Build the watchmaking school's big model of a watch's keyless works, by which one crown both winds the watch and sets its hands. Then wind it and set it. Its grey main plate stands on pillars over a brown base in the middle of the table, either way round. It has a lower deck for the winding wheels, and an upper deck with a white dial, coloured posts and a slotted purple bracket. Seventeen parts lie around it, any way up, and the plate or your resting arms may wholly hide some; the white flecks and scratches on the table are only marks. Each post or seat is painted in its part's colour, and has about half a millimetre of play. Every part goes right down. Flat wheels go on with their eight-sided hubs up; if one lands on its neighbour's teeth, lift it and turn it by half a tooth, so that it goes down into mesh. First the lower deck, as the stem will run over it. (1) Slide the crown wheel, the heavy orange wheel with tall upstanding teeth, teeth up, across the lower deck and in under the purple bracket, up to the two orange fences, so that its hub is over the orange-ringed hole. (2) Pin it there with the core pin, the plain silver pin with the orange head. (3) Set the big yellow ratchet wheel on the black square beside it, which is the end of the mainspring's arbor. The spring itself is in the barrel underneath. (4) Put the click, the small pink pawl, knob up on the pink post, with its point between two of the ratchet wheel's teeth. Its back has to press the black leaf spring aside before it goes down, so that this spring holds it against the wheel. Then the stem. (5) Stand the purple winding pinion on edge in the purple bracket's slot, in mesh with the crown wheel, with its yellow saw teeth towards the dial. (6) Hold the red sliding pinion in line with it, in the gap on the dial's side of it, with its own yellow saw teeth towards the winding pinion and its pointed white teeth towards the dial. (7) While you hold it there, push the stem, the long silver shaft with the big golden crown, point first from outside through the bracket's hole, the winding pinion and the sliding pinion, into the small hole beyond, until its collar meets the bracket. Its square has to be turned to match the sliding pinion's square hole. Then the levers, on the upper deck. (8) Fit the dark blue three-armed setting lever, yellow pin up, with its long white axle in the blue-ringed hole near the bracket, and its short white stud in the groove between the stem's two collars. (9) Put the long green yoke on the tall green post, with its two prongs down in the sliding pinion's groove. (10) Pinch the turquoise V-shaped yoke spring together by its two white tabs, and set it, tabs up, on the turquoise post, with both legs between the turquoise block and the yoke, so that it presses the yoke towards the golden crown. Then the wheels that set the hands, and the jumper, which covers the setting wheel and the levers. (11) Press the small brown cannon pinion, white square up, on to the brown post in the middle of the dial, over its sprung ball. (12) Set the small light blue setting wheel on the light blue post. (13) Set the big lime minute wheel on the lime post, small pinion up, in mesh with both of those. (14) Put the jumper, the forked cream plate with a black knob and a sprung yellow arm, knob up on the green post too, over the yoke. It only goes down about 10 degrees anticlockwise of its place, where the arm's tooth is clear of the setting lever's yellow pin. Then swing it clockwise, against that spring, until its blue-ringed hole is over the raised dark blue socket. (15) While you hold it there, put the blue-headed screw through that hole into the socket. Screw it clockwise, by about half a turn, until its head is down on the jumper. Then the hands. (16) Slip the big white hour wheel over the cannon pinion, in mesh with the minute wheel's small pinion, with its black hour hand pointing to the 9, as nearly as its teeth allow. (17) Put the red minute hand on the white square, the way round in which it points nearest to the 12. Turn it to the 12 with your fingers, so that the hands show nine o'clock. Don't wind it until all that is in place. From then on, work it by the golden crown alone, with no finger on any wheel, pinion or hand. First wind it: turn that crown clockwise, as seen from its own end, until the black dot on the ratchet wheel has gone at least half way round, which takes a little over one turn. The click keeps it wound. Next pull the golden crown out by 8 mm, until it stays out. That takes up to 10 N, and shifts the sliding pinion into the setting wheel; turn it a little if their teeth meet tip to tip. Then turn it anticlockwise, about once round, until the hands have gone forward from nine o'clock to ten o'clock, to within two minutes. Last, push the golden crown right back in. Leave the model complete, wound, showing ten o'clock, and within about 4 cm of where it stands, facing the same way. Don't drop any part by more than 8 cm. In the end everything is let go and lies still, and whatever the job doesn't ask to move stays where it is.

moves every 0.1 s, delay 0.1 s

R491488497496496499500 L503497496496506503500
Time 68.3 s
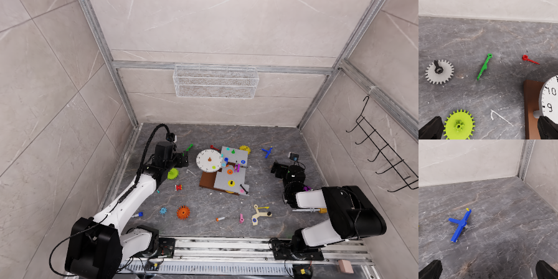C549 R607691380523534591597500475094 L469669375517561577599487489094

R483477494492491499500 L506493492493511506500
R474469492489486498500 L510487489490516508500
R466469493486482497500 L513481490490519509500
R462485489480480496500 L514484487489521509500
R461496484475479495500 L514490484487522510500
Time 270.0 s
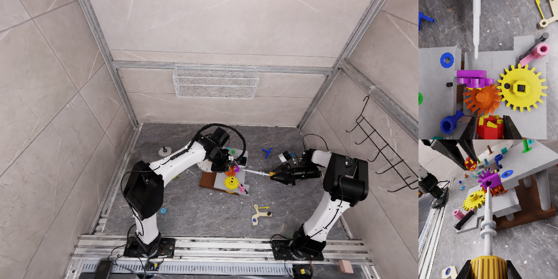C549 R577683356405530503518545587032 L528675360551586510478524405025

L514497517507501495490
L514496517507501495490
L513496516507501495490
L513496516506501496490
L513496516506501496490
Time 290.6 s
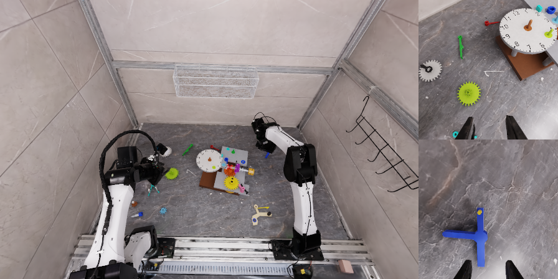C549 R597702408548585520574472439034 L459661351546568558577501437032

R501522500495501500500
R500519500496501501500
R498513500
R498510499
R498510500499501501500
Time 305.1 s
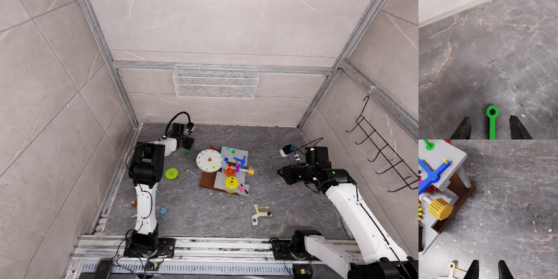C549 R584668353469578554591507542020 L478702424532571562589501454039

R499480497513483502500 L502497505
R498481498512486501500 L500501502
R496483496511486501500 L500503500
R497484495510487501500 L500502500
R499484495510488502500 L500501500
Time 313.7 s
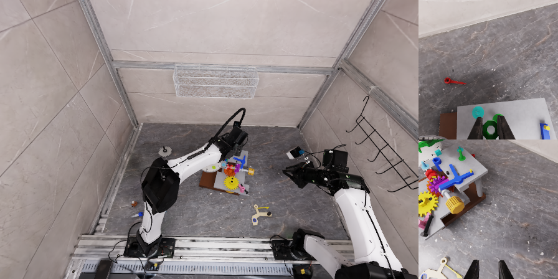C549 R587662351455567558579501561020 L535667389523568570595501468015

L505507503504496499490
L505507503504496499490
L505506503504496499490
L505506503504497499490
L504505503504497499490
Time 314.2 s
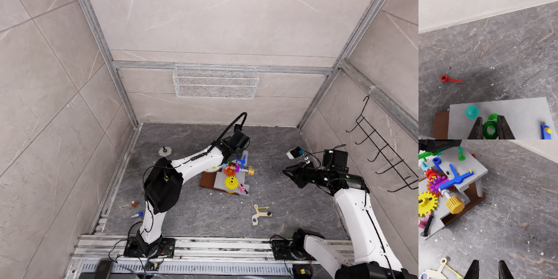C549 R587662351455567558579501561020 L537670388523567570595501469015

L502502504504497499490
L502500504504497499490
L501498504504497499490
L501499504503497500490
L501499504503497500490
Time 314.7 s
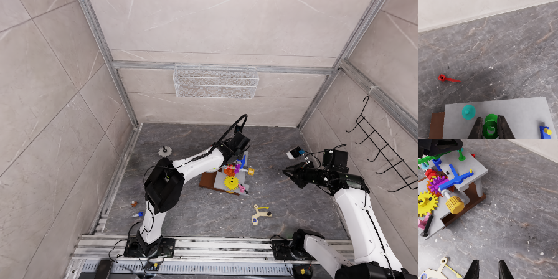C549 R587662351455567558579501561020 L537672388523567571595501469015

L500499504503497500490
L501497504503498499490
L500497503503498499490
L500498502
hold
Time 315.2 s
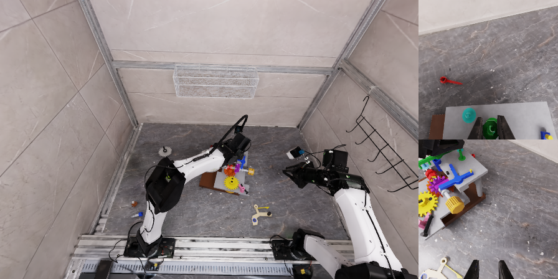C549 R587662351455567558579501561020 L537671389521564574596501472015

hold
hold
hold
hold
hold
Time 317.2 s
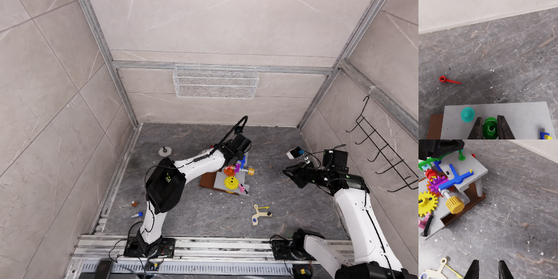C549 R587662351455567558579501561020 L538672389521565573596500472015

L501506500
L501504500
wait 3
L501505500
L501508500500501500490
L501510500
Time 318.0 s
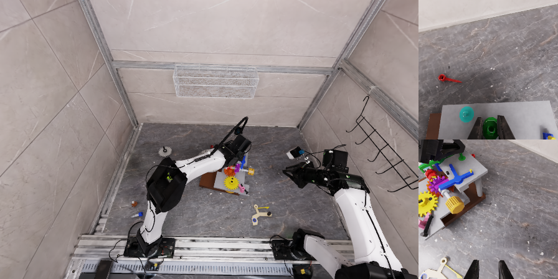C549 R587662351455567558579501561020 L538674389521566573596501472015

L501510500
L501510500
L500511500
L501511500
L501510500
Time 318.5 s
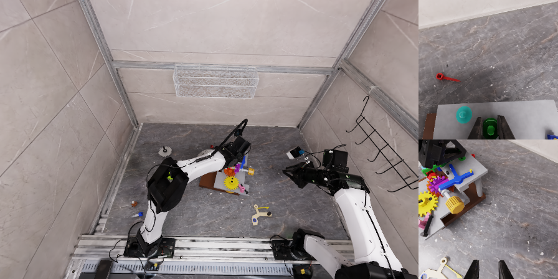C549 R587662351455567558579501561020 L538677389521566573596501472015

L500507500
L500504500
L500503500
L500502500
L500502500
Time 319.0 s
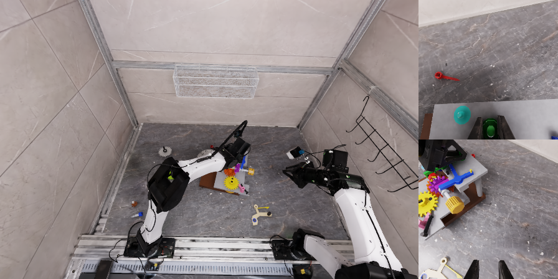C549 R587662352455567558579501561020 L538678389521566573596501472015

hold
hold
hold
L500501499500500500514
L500502499500500500511
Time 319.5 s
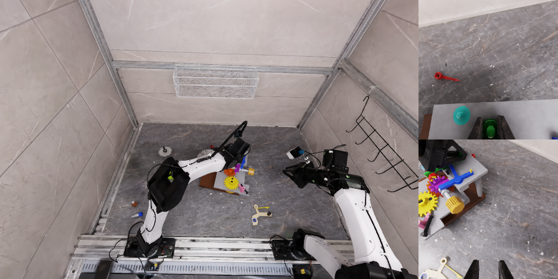C549 R587662352455567558579501561020 L538679389521565573596501472021

L500501500500500500508
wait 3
L500495500
L500491500
L500478500
L500464500
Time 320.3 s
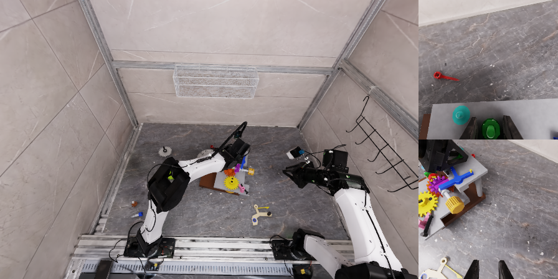C549 R587662352455567558579501561020 L538678389520566572596501472026

L486465495499498499500
L471473490499495499500
L456485483498493500500
L463487486499493499500
L461486489499492498539
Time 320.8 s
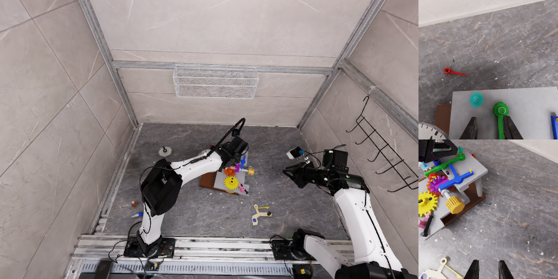C549 R587662352455567558579501561020 L530674384518568571596502474035

L459486490500491497539
L452488486499490498521
L449486485499489497500
L450485485500489497500
L450488484499489497500
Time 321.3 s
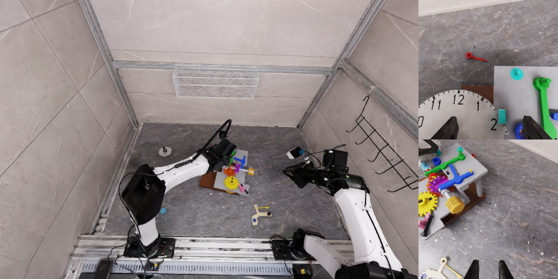C549 R587662352455567558579501561020 L514672378513570570598500482064

L450491483499489498500
L450492483498489498500
L450493482498490499500
L450495482498490499500
L451499481498490499500
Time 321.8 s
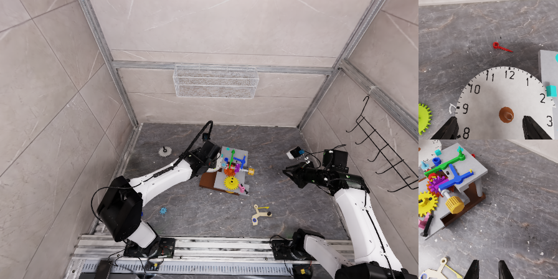C549 R587662352455567558579501561020 L496671373506571570600499492064

L452502480497490499500
L453506480497490499500
L454509480497491498500
L455512480497491498500
L457515481497491499500
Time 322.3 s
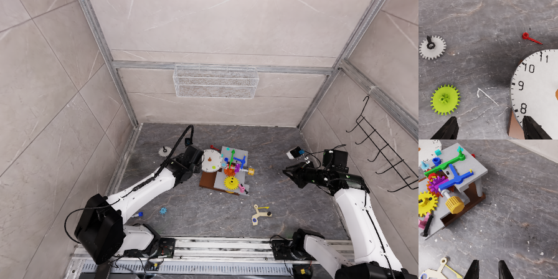C549 R587662352455567558579501561020 L480675366500573568600498503064

L460515482497492499500
L460516483498492499500
L461516484498492499500
L461515485499493499500
L463513486500494499500
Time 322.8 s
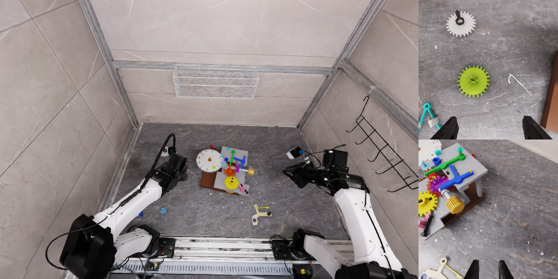C549 R587662352455567558579501561020 L461684359491577563599498516064

L464513486500494499500
L465513487500495499500
L465514488500495499500
L466514488500495499500
L470512490500496499500
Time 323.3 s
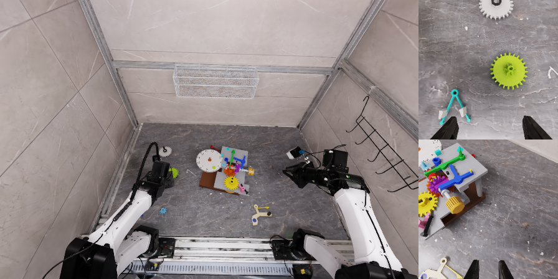C549 R587662352455567558579501561020 L447692353486579559597498526064

L475509492
L480507495501499500500
L486504497
L490503499502500500500
L492503500
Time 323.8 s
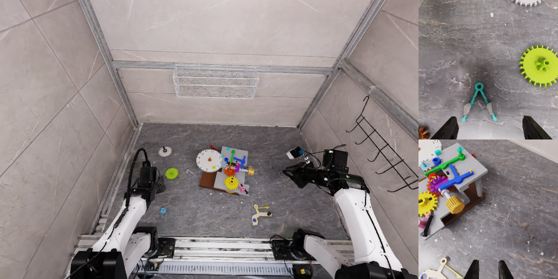C549 R587662352455567558579501561020 L438697349484581557595498530064

L492503500
L493503501
L493502501503499500500
L493501502503499500500
L493502502
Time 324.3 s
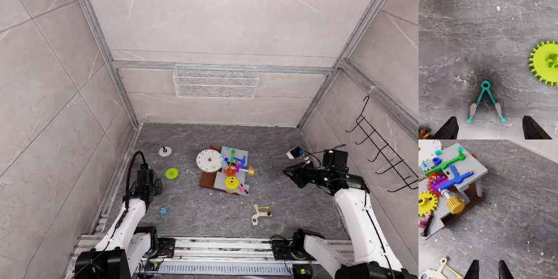C549 R587662352455567558579501561020 L436700348484581556595498530064

L494500502
L496499502
L497498503
L498497502
L498498502
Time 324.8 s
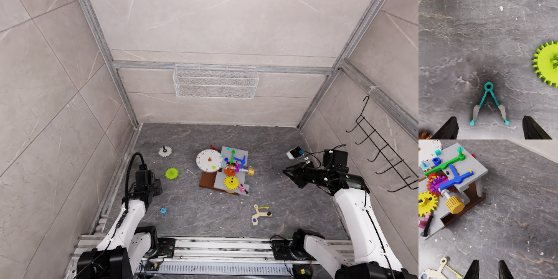C549 R587662352455567558579501561020 L435700348484580557595498530064

L498498501
L498498501
L498498501
L499498501
hold
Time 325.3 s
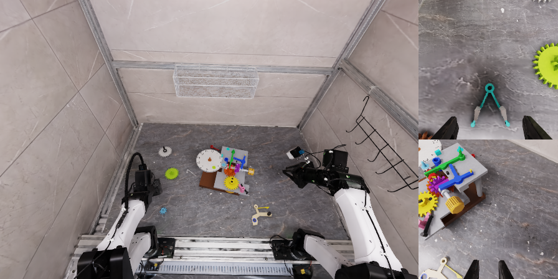C549 R587662352455567558579501561020 L435700349483580558595498531064

hold
hold
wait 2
L500509501499500500500
L500516503
L500519503498500500500
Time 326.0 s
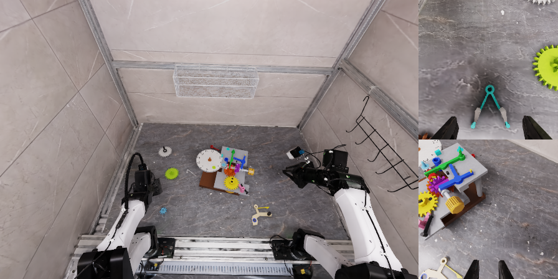C549 R587662352455567558579501561020 L435702349483580558595498531064

L500517503496500500500
L500510505496500500500
L500507504496500500500
L500505504496500499500
L499503505497500499500
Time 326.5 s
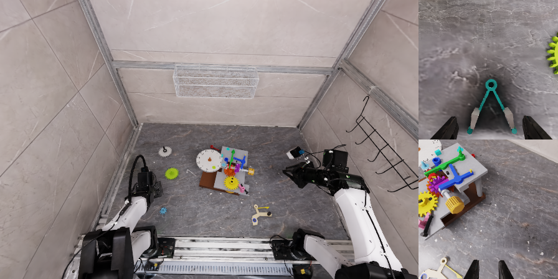C549 R587662352455567558579501561020 L435709348484584551595499531064

L500503506496500499500
L499500508
L499498509499499500500
L499498508499499500500
L499497507
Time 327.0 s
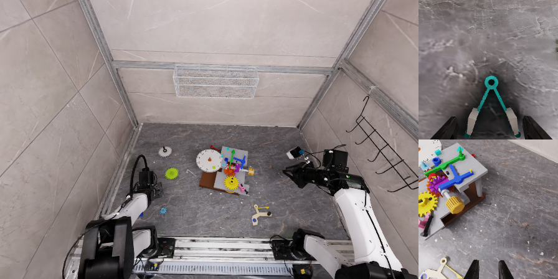C549 R587662352455567558579501561020 L435712347485587546595500531064

L499495507
L499494508
L499494507
L499494507
L499494507
L499496505
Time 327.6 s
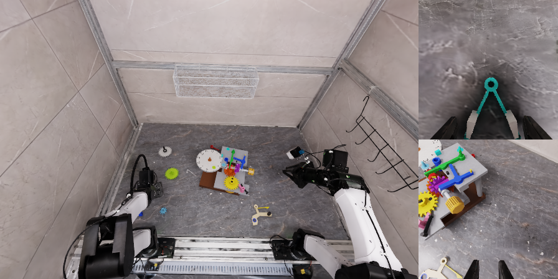C549 R587662352455567558579501561020 L435711349485587547595500531064

L499499502
hold
hold
hold
hold
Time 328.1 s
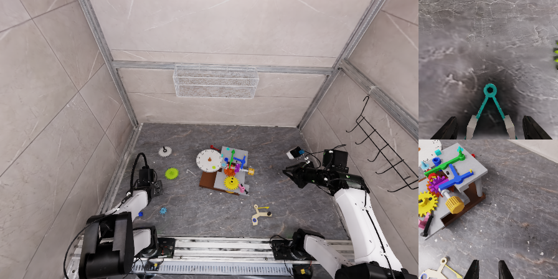C549 R587662352455567558579501561020 L435711350484587547595500532064

hold
hold
L500500498499500500460
L501500499499500500460
L501500499499500500464
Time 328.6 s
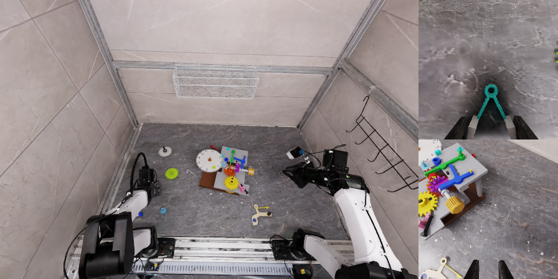C549 R587662352455567558579501561020 L434710350484587547595500532024

L501501498499500500483
L501501499500501500490
L501501499500501500491
L501501499500501500491
L512482504500503500490
L522464508500504500490
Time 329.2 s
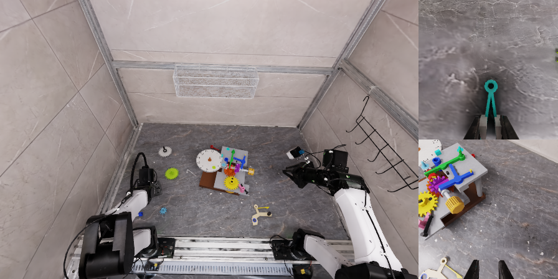C549 R587662352455567558579501561020 L435710349484588546595501532020

L538453515501506499490
L545454517501505499490
L549465512497505500490
L548472509495504500490
L546472511495503501490
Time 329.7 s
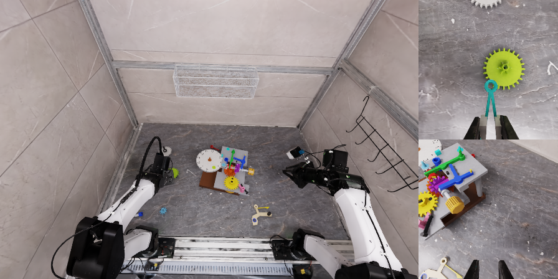C549 R587662352455567558579501561020 L459690359494586551599498514020

L546470513496503501490
L546468515497503502490
L546468516498503502490
L545469515498504502490
L545470516497504502490
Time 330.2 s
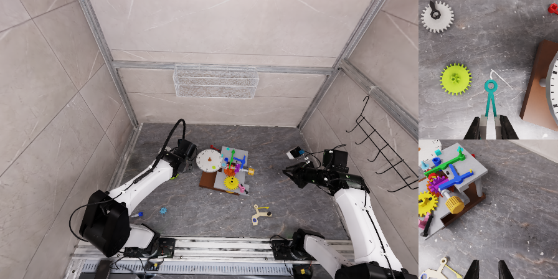C549 R587662352455567558579501561020 L483675368500586551600498504020

L545469516497505503490
L545469516497506503490
L539475512497505503490
L532481510497504503490
L527486508497504504490
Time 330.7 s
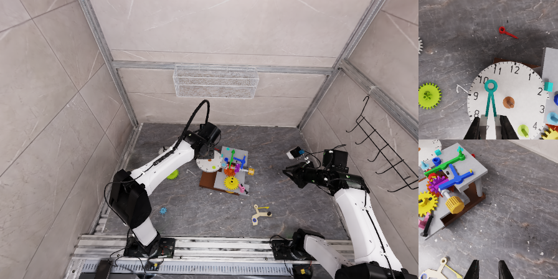C549 R587662352455567558579501561020 L504661376506586551600497494020

L516493504497502504490
L519500506497503504490
L524505508497503504490
L533506514498504503490
L524506509498503503490
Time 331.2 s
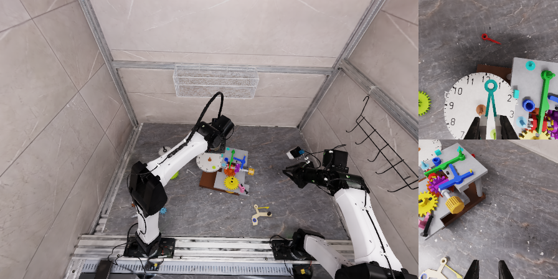C549 R587662352455567558579501561020 L515660380507586550599498488020

L521512508499504503490
L519514508499504502490
L523516510499504502490
L523516510500504501490
L518513508500504501490
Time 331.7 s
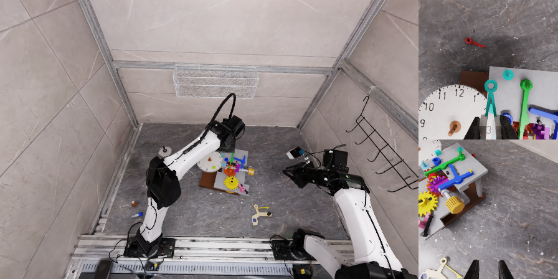C549 R587662352455567558579501561020 L524665383508587548599500485020

L512511506500503501490
L510509507
L508510506
L508511505
L508512505
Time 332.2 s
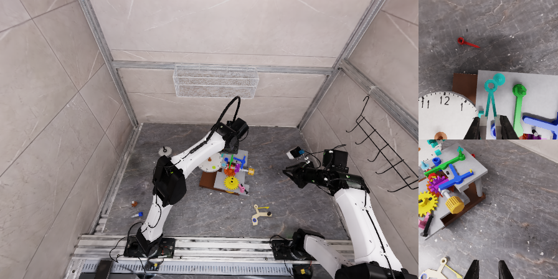C549 R587662352455567558579501561020 L527668384508587548599500483020

L507515504501503500490
L506518504
L504517503
L504511503
L503508502
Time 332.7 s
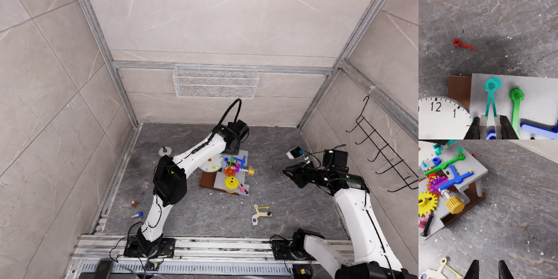C549 R587662352455567558579501561020 L529670384509587549598499483020

L502509501
L502510500
L501509500
L501507500
L501505501
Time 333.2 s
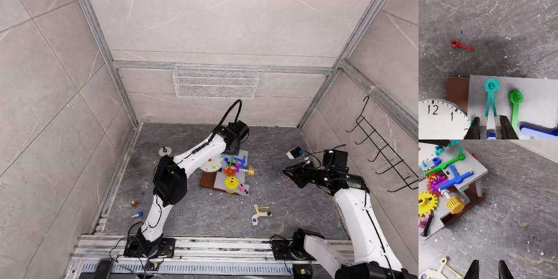C549 R587662352455567558579501561020 L529671385509587549598500481020

L501504501
L501503500
L500502500
hold
hold
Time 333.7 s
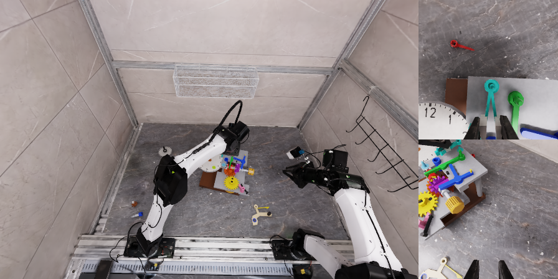C549 R587662352455567558579501561020 L529672385509587549598500481020

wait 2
L501501498
L501501496499499500490
L501501497
L501501497
L500501498
L499500498
L499499498
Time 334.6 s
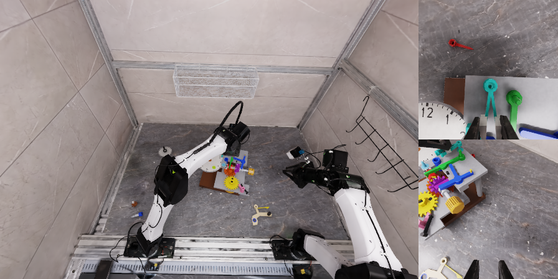C549 R587662352455567558579501561020 L530673384509587548598500480020

L499499498
L499499498
L499499498
hold
hold
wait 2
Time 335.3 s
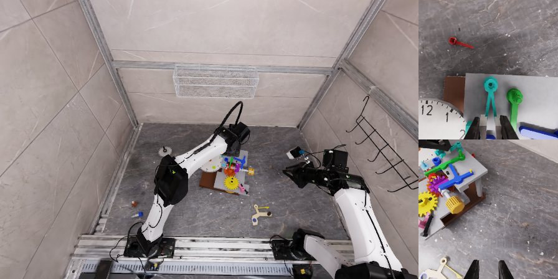C549 R587662352455567558579501561020 L529673384509588548598500481020

L500498501
L500498501
L500498501
L500498501
L500498501
L500499501
L500500501
L500502501
L500503501500500500490
L500505501
L500506501499499501490
L500506501
L500506501
L500504501
L501503501
L500503501
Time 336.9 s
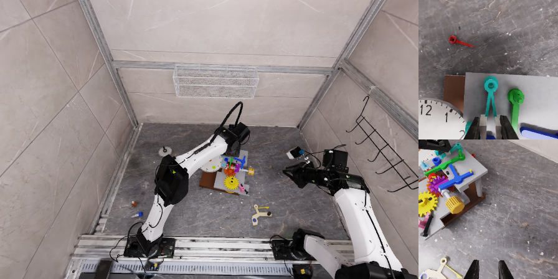C549 R587662352455567558579501561020 L530674384508588547598501482020

L500502500
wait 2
L500503500501500499490
L499506500
L499508500502499498490
L499505500
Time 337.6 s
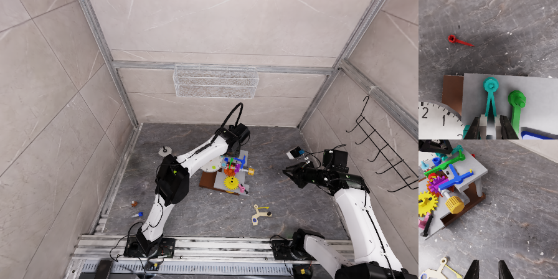C549 R587662352455567558579501561020 L530676384508588548598501483020

L499502500
L499502500
L499502500
L499502500
L499502500
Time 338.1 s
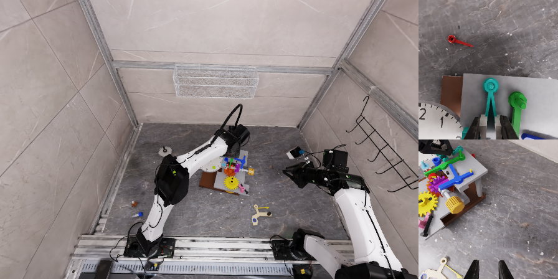C549 R587662352455567558579501561020 L530676384509587548599500483020

hold
hold
hold
hold
hold
